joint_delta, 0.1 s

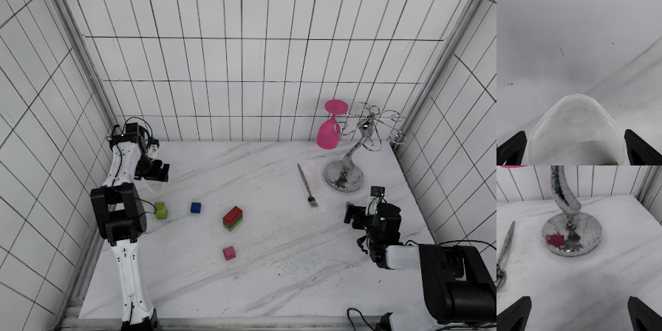R joints -4 89 25 38 1 3, 394 -328 78, 90 -7 -43, -9 -100 -3, 94. L joints 11 140 129 -67 4 16, 520 394 67, 24 -3 -97, -10 -99 1, 92. Camera -130 60 897, 65 -1 -76, 0 -100 1

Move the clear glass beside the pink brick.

L497507505500494493501
